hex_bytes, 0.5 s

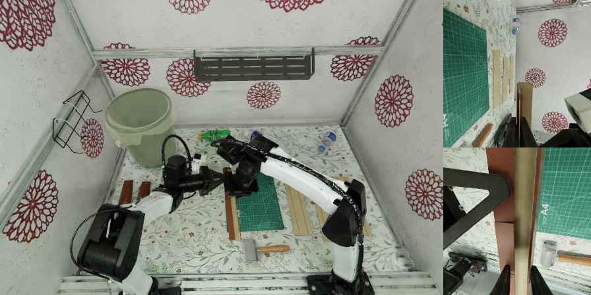R 28 685 366, -24 97 -2, 97 24 7, 23. L -6 700 443, 92 25 32, 25 -97 2, 4. Camera 878, -1 77 64, 100 2 0

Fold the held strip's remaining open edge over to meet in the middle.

8087F780580B8067FCC348098098077FE80B804FFF
